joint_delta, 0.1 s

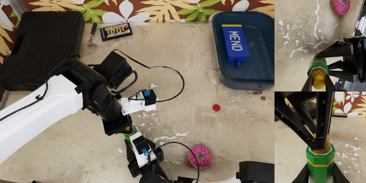R joints 80 108 32 56 48 16, 186 63 82, 83 49 -25, 51 -86 -1, 39. L joints -36 90 72 -64 22 31, 208 79 136, -13 -36 -92, -91 -32 26, 23. Camera 18 24 703, 47 5 -88, 3 -100 -4

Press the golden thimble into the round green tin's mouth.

R500500500500500500489 L501500500500501502492
